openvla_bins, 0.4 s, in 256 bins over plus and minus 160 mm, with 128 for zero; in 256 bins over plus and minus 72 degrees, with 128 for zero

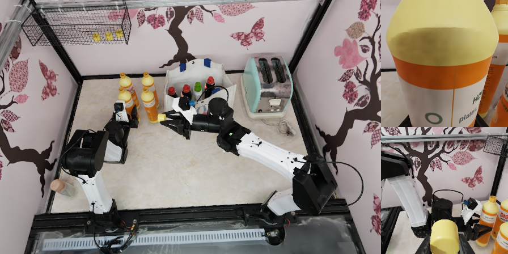R -83 -26 749, -99 -10 13, 15 -86 49, 27. L -275 -86 1027, 7 -83 55, 100 5 -6, 46. Camera 962, -2 -50 -87

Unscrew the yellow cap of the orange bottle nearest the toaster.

128 129 128 129 128 129 0 128 144 146 120 128 128 5
